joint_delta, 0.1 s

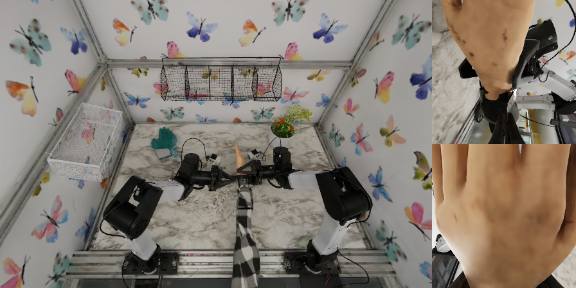R joints 17 105 46 29 -72 62, 309 -45 143, -1 99 -14, -1 -14 -99, 61. L joints -28 97 40 40 60 -76, 269 -1 168, 1 -99 -15, 2 -15 99, 2. Camera -122 70 881, 63 -1 -78, -1 -100 1

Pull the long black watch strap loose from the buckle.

R516449584131602289460 L514526463551518509498
